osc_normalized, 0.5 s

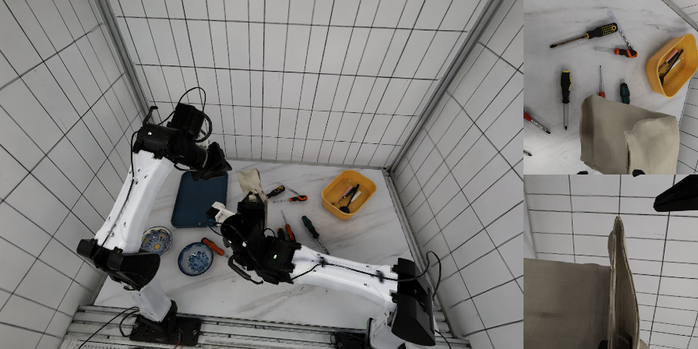R 285 66 332, 100 3 -9, 9 2 100, 10. L 354 157 352, 41 -46 -79, 26 -77 58, 25. Camera -107 21 857, 67 4 -74, 8 -100 2

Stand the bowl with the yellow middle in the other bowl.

[-0.067, -0.422, 0.017, 0.309, 0.079, -0.085, 1.00, -0.090, 0.341, -0.154, 0.211, 0.015, -0.015, 0.44]
